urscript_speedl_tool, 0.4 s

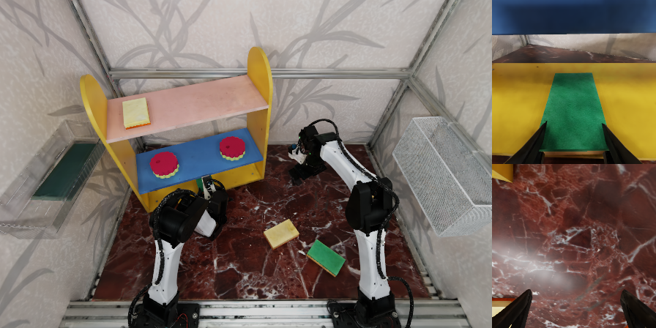R 232 781 582, -6 99 16, 85 -3 52, 93. L -163 842 569, -36 26 90, 93 2 37, 57. Camera 879, 0 77 64, 100 0 0

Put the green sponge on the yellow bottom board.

speedl(in_tool([-0.001, -0.001, 0.003, 0.00, 0.00, 0.00]), a=5) # right
rq_move(0) # right
speedl(in_tool([-0.001, -0.001, -0.001, 0.00, 0.00, 0.01]), a=5) # left
rq_move(132) # left
